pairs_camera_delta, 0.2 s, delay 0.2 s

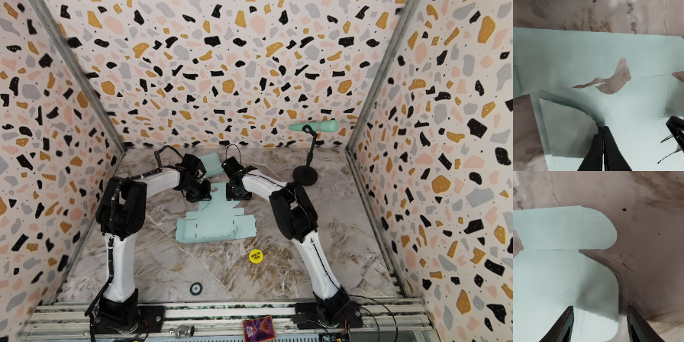R -85 111 1013, -19 38 91, 98 3 19, 48. L -205 115 1015, 38 45 81, 91 -33 -24, 0. Camera 858, 1 -66 -75

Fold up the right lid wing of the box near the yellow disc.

R: position x=-2 y=+5 z=+7 rotation rx=+0.5 ry=-0.3 rz=-0.7 grip=+1 | L: position x=+3 y=+7 z=+7 rotation rx=+0.1 ry=-0.2 rz=+0.2
